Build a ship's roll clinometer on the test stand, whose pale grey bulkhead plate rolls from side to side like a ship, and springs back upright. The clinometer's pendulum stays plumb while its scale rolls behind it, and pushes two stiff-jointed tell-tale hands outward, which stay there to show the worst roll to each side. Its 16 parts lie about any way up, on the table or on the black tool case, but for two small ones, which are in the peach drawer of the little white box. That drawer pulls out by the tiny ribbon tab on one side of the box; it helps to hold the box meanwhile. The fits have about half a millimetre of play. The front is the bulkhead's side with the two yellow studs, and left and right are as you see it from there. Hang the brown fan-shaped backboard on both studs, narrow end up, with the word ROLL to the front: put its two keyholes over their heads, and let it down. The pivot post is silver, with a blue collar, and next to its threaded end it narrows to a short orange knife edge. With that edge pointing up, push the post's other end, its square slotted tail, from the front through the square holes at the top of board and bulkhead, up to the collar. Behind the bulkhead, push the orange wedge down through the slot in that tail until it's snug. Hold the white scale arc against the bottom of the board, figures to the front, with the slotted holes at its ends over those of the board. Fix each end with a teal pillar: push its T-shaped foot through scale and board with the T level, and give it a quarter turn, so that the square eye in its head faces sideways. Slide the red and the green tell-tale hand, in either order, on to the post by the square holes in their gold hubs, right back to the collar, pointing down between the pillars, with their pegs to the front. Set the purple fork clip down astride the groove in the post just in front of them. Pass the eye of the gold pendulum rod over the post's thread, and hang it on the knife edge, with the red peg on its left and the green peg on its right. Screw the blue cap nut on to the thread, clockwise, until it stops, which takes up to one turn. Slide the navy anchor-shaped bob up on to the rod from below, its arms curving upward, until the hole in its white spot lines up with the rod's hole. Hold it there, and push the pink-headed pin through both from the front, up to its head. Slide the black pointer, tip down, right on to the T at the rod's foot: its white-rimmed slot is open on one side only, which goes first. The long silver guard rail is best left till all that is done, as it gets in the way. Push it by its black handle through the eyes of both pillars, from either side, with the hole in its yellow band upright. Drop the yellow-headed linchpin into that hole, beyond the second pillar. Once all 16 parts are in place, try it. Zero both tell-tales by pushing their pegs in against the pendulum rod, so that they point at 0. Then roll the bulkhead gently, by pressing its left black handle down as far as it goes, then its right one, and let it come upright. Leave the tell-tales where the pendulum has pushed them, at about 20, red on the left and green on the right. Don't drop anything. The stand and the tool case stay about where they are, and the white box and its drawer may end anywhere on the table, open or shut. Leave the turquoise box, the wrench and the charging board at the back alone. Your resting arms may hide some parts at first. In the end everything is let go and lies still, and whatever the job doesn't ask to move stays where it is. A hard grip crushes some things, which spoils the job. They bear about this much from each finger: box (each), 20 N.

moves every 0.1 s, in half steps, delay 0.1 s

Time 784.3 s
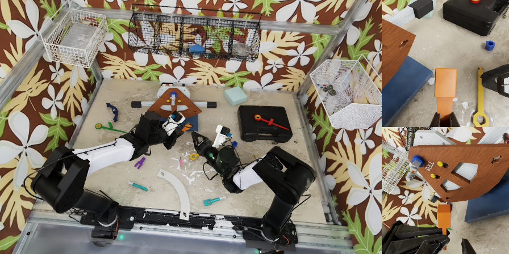C556 R507682367442500582541587529032 L495686372571550550558500418011

hold
R496500504
R493500509500502500500
R482500522502504500500
R476500530502506498500
R480502526
R488502525
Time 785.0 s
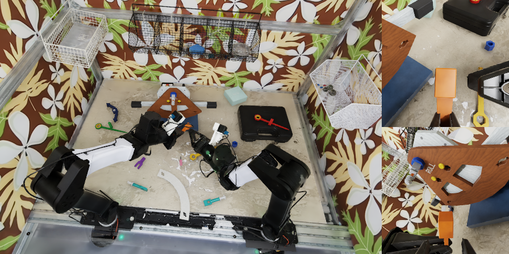C556 R503681371444498583540587530032 L495686372571550550558501418011

R492508523498504494500
R492514523498504494500
R495516516495504492500
R497518516495502492500
